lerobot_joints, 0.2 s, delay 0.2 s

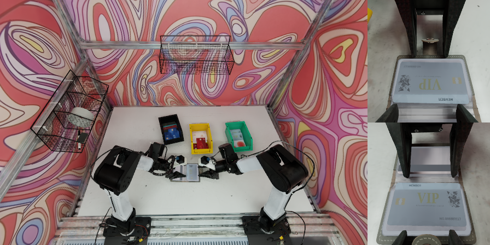R joints 28 105 37 14 -49 -44, 248 -32 18, 2 86 -52, 100 -2 -1, 43. L joints -22 104 37 8 54 54, 253 58 22, -1 -86 -51, -100 1 -1, 56. Camera -130 61 878, 64 -1 -77, -1 -100 0
{"right_j1.pos": 27.6, "right_j2.pos": 105.0, "right_j3.pos": 36.6, "right_j4.pos": 14.4, "right_j5.pos": -49.1, "right_j6.pos": -44.3, "right_grip.pos": 47, "left_j1.pos": -22.5, "left_j2.pos": 104.0, "left_j3.pos": 37.2, "left_j4.pos": 8.0, "left_j5.pos": 54.1, "left_j6.pos": 53.6, "left_grip.pos": 62}

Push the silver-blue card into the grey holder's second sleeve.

{"right_j1.pos": 27.6, "right_j2.pos": 105.9, "right_j3.pos": 36.1, "right_j4.pos": 14.8, "right_j5.pos": -48.8, "right_j6.pos": -43.6, "right_grip.pos": 48, "left_j1.pos": -23.2, "left_j2.pos": 105.6, "left_j3.pos": 36.8, "left_j4.pos": 9.6, "left_j5.pos": 53.6, "left_j6.pos": 52.5, "left_grip.pos": 61}
